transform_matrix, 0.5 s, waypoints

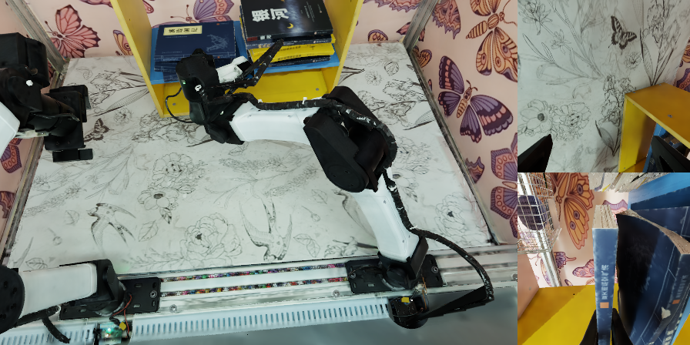R 479 89 215, 99 7 -7, -7 0 -100, 10. L 300 319 194, 44 0 -90, 90 3 44, 94. Camera -115 2 710, 49 -4 -87, -8 -100 0
right matrix: 0.071 -0.072 0.995 0.479 -0.997 -0.002 0.071 0.089 -0.003 -0.997 -0.072 0.215; gripper: 0.010
left matrix: -0.029 0.897 0.442 0.300 1.000 0.031 0.002 0.319 -0.012 0.442 -0.897 0.194; gripper: 0.094

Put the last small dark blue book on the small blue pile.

right matrix: 0.108 -0.122 0.987 0.518 -0.994 -0.032 0.105 0.099 0.019 -0.992 -0.125 0.187; gripper: 0.000
left matrix: -0.030 0.897 0.441 0.300 0.999 0.032 0.002 0.319 -0.012 0.441 -0.897 0.195
